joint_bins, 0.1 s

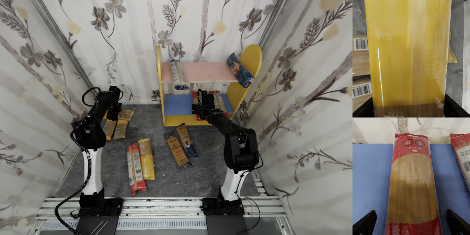R joints 7 110 84 -11 5 3, 547 -239 172, 79 3 -61, 4 -100 0, 93. L joints 1 142 137 -69 -16 -86, 541 366 106, 25 30 -92, 97 -6 25, 84. Camera -58 -61 800, 64 -1 -77, -1 -100 1

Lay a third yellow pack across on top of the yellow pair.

128 127 128 126 128 128 255 129 136 133 136 128 128 208
